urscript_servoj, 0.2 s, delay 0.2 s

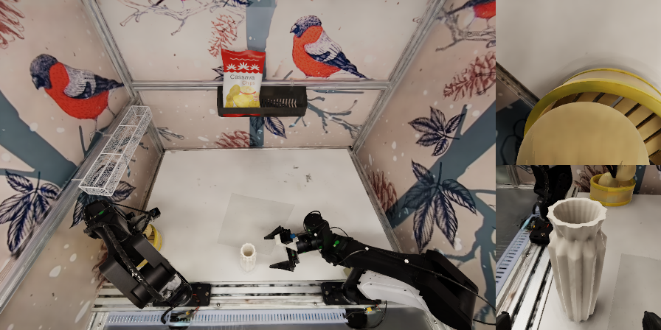R joints 46 66 19 18 -47 -21, 112 -11 141, -11 94 -32, 99 12 -1, 90. L joints 50 79 55 -52 13 103, 203 493 110, 31 4 -95, -76 -59 -27, 67. Camera -111 71 887, 64 -1 -77, -1 -100 0
servoj([0.8043, 1.1458, 0.3320, 0.3197, -0.8220, -0.3676]) # right
rq_move(0) # right
servoj([0.8803, 1.3820, 0.9534, -0.9058, 0.2219, 1.7925]) # left
rq_move(65) # left

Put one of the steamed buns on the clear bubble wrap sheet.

servoj([0.8877, 1.3612, 0.9524, -0.9071, 0.2256, 1.8069]) # left
rq_move(68) # left
